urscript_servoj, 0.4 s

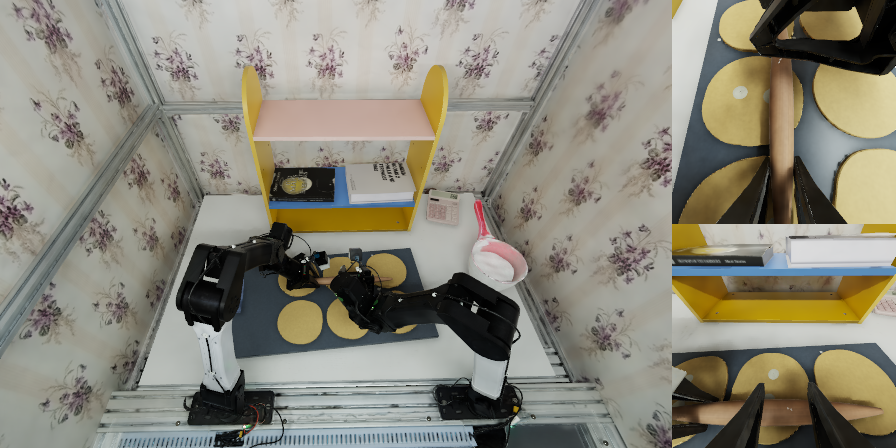R joints 55 109 52 20 48 30, 342 -6 93, 92 4 -38, 4 -100 -1, 42. L joints -14 112 65 -31 42 69, 333 105 38, 0 -68 -73, -100 -3 3, 21. Camera -149 57 874, 65 -2 -76, -2 -100 1
servoj([0.9671, 1.9058, 0.9091, 0.3440, 0.8406, 0.5270]) # right
rq_move(135) # right
servoj([-0.2518, 1.9537, 1.1409, -0.5443, 0.7244, 1.1988]) # left
rq_move(195) # left

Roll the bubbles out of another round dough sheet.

servoj([0.9761, 1.9212, 0.9322, 0.3175, 0.8757, 0.5424]) # right
rq_move(136) # right
servoj([-0.2415, 1.9217, 1.1211, -0.5396, 0.7622, 1.2322]) # left
rq_move(255) # left
